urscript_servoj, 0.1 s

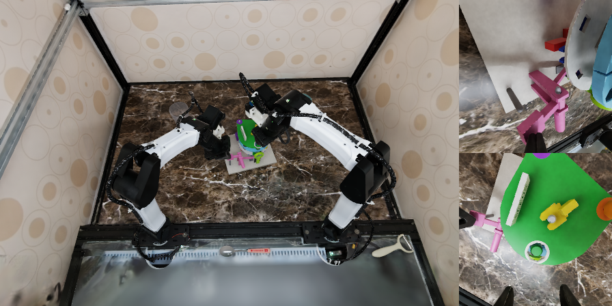R joints 40 100 96 -71 1 4, 293 -66 196, 21 15 -97, 59 -81 0, 43. L joints -30 99 68 -43 25 -38, 275 57 100, 0 -49 -87, 5 -87 49, 0. Camera -150 43 923, 47 1 -88, -2 -100 -2
servoj([0.7018, 1.7497, 1.6732, -1.2329, 0.0200, 0.0660]) # right
rq_move(137) # right
servoj([-0.5217, 1.7212, 1.1852, -0.7548, 0.4304, -0.6587]) # left
rq_move(255) # left

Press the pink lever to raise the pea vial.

rq_move(134) # right
servoj([-0.5198, 1.7364, 1.1627, -0.7031, 0.4316, -0.6569]) # left
